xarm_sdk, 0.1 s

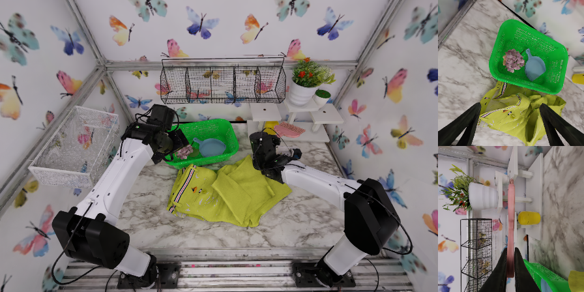R 448 -171 234, 85 -46 -26, -29 2 -96, 9. L 382 238 255, 51 2 -86, 46 -85 26, 94. Camera -51 60 798, 63 0 -77, -1 -100 0
right.set_servo_cartesian([447.6, -171.3, 234.1, -105.5, -6.9, -116.5])
right.set_gripper_position(78)
left.set_servo_cartesian([381.9, 237.8, 255.0, 163.3, -26.4, 35.7])
left.set_gripper_position(836)

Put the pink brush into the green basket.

right.set_servo_cartesian([442.4, -138.3, 244.6, -109.4, -3.8, -108.3])
right.set_gripper_position(0)
left.set_servo_cartesian([382.1, 237.7, 255.5, 163.3, -26.4, 35.7])
left.set_gripper_position(846)
